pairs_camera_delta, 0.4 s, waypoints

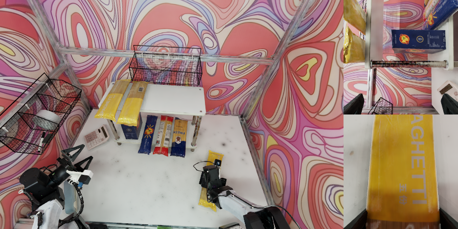R 215 342 843, 19 10 98, 94 26 -21, 79. L -380 171 690, 55 -60 58, -2 69 73, 94. Camera 861, 2 -68 -74

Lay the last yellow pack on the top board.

R: position x=+1 y=+19 z=-2 rotation rx=-4.1 ry=-0.1 rz=-0.7 grip=-43 | L: position x=+0 y=+0 z=+0 grip=+1
